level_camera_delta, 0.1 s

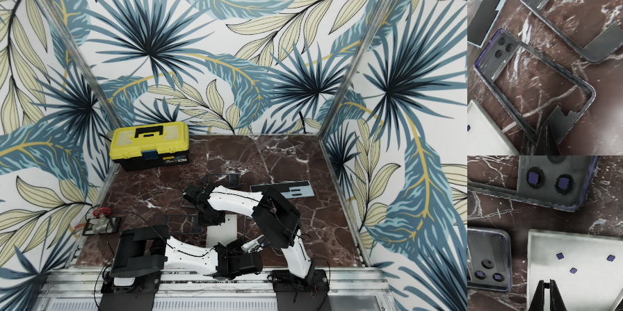R -86 842 315, -3 100 2, 100 3 9, 6. L 56 859 233, 37 71 60, 53 37 -77, 0. Camera 878, 0 78 62, 100 0 0

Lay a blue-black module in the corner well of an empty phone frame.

R522457513508503511497 L498503499499501502500
